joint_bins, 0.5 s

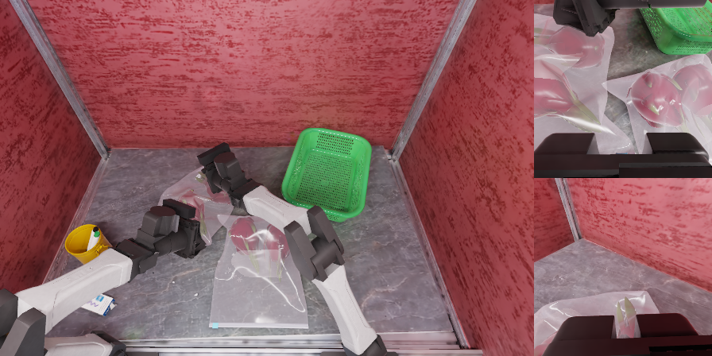R joints 39 136 110 3 -1 0, 517 114 110, 71 59 -38, 64 -77 -1, 0. L joints -26 76 39 -4 11 -8, 292 121 82, 59 -50 -63, -48 -85 22, 11. Camera -119 -61 886, 64 -1 -77, 0 -100 1

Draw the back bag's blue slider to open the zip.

129 130 135 119 129 128 0 128 127 128 128 125 126 0
